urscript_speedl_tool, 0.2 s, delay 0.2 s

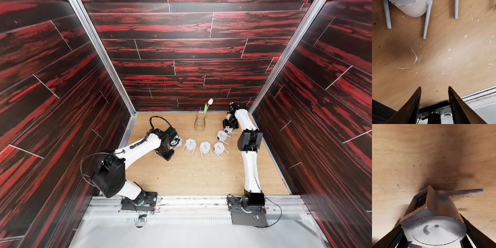R 352 761 561, 2 100 6, 100 -1 -9, 72. L -132 702 293, -1 100 0, 84 1 -54, 51. Camera 795, 0 78 63, 100 1 0

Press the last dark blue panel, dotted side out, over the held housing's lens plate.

speedl(in_tool([-0.008, 0.001, 0.009, -0.03, -0.05, 0.01]), a=5) # right
rq_move(1) # right
speedl(in_tool([0.000, 0.000, 0.000, 0.00, 0.00, 0.00]), a=5) # left
rq_move(116) # left
